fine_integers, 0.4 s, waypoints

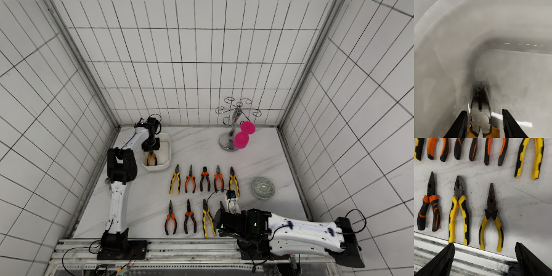R 102 -146 115, 43 20 -88, 16 -98 -14, 75. L 523 281 31, 17 18 -97, 24 -96 -14, 39. Camera -116 -55 899, 65 0 -76, 0 -100 0
10184,-14616,11514,-28808,-1853,-6849,7474,52271,28103,3056,-29452,-3386,-2915,3882

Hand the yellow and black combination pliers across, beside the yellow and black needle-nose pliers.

10184,-14616,11514,-28825,-1847,-6845,7574,52312,28585,1331,-29455,-3369,-2804,3948
